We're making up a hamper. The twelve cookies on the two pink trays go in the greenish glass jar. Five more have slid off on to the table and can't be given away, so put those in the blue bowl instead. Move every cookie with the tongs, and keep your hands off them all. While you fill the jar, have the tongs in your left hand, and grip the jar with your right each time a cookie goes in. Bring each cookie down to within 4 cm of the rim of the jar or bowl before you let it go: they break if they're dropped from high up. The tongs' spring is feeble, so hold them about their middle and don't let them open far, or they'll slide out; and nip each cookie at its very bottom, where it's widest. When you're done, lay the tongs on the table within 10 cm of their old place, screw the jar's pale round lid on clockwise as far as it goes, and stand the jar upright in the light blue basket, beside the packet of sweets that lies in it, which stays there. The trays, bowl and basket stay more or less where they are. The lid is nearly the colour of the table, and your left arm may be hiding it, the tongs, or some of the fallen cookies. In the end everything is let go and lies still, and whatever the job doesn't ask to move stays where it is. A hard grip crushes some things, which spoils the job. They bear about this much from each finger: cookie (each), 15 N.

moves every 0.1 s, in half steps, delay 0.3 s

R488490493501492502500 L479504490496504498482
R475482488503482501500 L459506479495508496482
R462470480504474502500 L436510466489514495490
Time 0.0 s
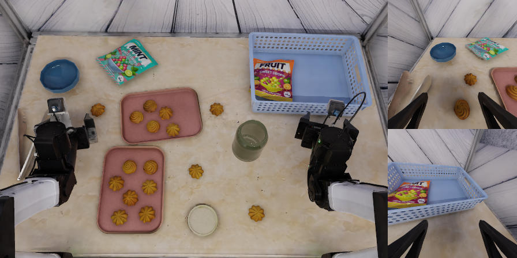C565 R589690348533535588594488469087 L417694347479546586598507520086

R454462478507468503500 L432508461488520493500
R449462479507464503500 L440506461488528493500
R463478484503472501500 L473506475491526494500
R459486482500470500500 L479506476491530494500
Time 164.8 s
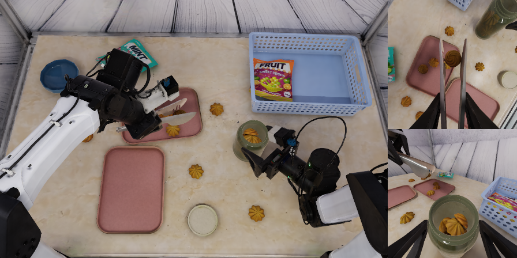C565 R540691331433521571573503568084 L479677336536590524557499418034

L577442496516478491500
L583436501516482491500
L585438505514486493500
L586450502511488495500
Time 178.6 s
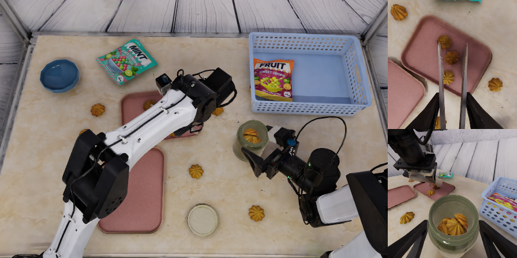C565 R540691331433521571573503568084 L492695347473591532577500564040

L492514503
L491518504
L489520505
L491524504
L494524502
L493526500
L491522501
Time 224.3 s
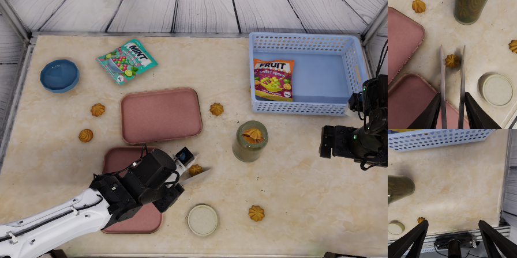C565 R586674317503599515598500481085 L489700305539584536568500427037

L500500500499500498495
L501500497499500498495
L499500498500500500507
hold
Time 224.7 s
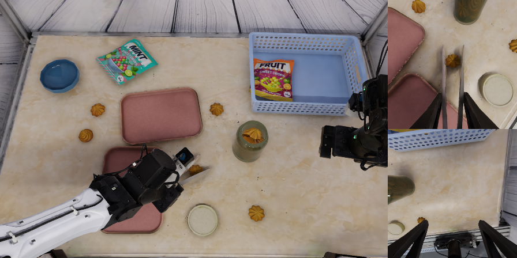C565 R586674317503599515598500481085 L489700305539584537568500427034

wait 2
L499476498
L499452498
L479428512500494500500
L461404529501490497500
L443410544502486496500
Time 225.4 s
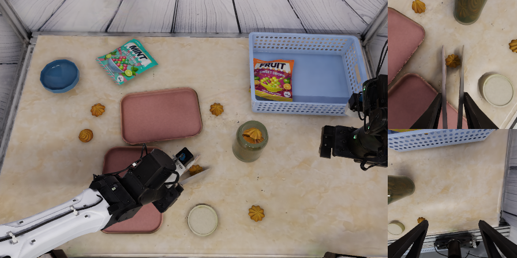C565 R586674317503599515598500481085 L489700304539585536568500427034

L433428543502486499500
L443454529498490501500
L443464527497492499500
L444458531501492497500
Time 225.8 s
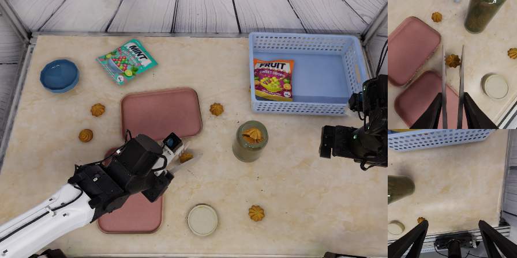C565 R586674317503599515598500481085 L482689310536584541574500433034

L449454535504492495500
L451450541505492494500
L449450542505492494500
L452454540505492494500
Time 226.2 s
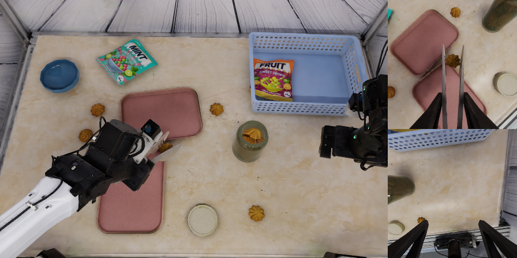C565 R586674317503599515598500481085 L470687315530586541580500440034

L451458541507492495500
L449460542504492495500
L453464542504494495500
L449466547504492495500
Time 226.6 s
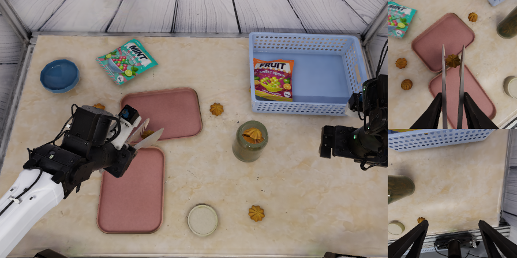C565 R586674317503599515598500481085 L460684321527585545585500448034

L449470547504492495500
L454472543502494496500
L451472548505492497500
L447470551505492497500
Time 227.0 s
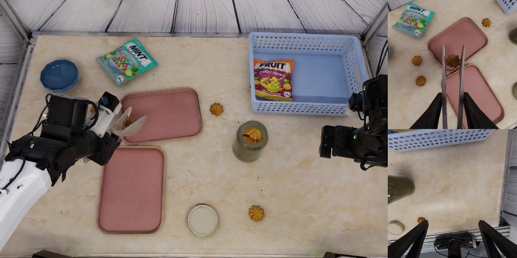C565 R586674317503599515598500481085 L449681328524584548589500455034

L449472547505492497500
L447472551505492497500
L447474553505492497500
L452476550504492495500
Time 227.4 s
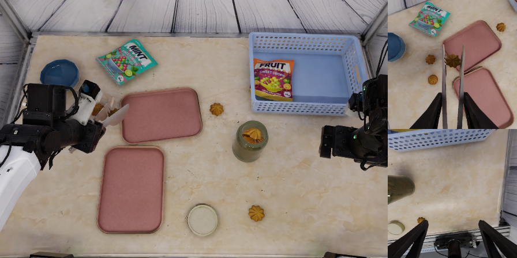C565 R586674317503599515598500481085 L439680334519585550593500463034

L447478551505490497500
L446478552507490495500
L450478551507490495500
L446480556507490495500
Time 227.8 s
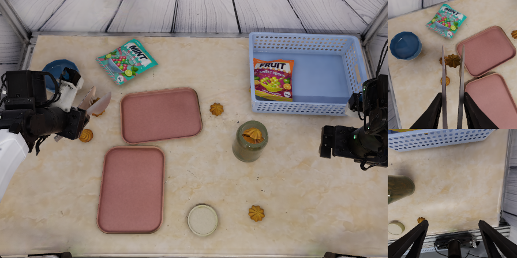C565 R586674317503599515598500481085 L429679341515584551596501471034

L444482560508490497500
L447482558508490497500
L443486558508488497500
L442486561511488498500
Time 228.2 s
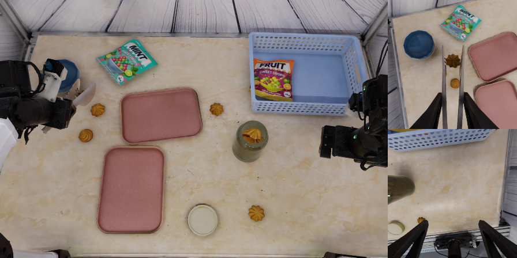C565 R586674317503599515598500481085 L420679346512585552598500478034

L445486562511488498500
L452492557511490498500
L460494551511492498500
L466496545511492498500
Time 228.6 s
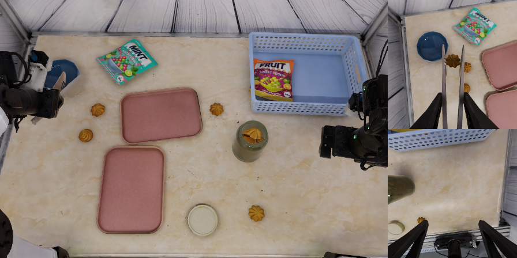C565 R586674317503599515598500481085 L409681354507585553599500487034

L469494540509494499500
L475488539509494499500
L480484535511496498500
L485486532511496498500
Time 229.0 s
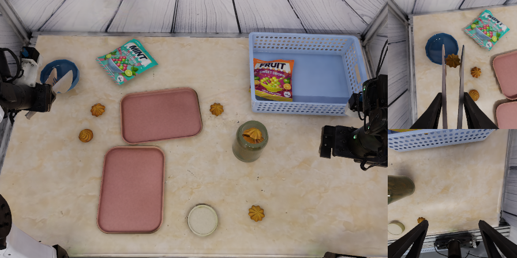C565 R586674317503599515598500481085 L403684359505585553600500491034

L486492526509496499500
L488496525508496497500
L490498524508498497500
L489500522506498498500
